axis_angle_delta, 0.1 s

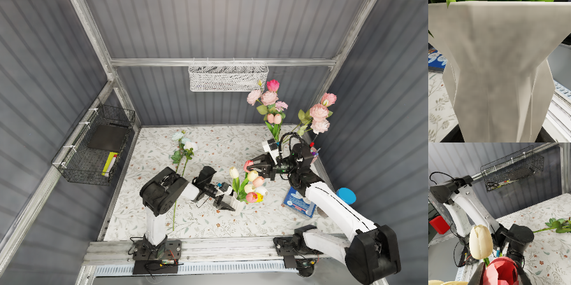R 234 -81 306, 8 100 -4, 93 -9 -36, 26. L 167 -38 93, -45 -88 -12, -89 45 1, 61. Camera -122 65 891, 63 -2 -78, -3 -100 0

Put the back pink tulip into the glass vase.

right position: 1.2 -0.7 1.2; rotation: 0.04 0.96 -0.26 13.0; gripper: 0.0
left position: -0.1 0.1 -0.1; rotation: -0.72 -0.47 -0.51 1.0; gripper: 4.4
